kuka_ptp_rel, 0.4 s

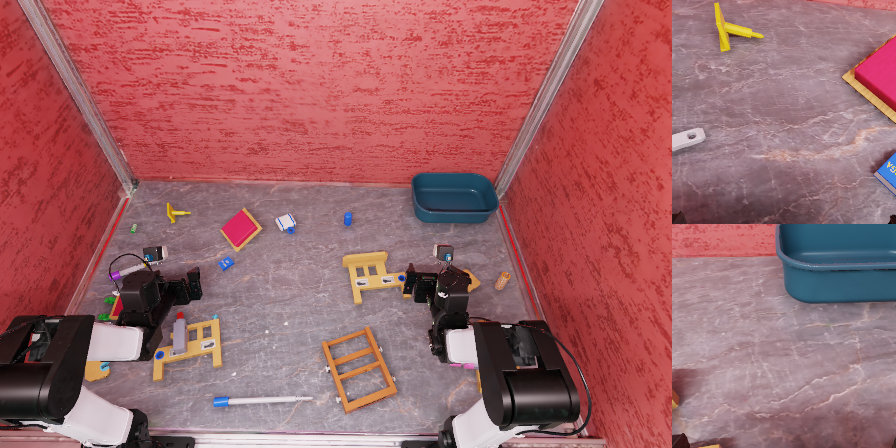R joints 3 90 22 48 4 2, 390 -300 85, 93 -3 -36, -3 -100 1, 89. L joints 2 89 19 45 -1 -6, 375 316 64, 90 4 -42, 8 -99 9, 89. Camera -117 -55 872, 63 -1 -78, 1 -100 2

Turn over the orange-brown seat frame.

R: PTP_REL {A1 0.73, A2 -9.40, A3 1.55, A4 -18.47, A5 -3.58, A6 9.27}
L: PTP_REL {A1 -1.21, A2 -10.30, A3 3.84, A4 -23.61, A5 -0.32, A6 -2.40}
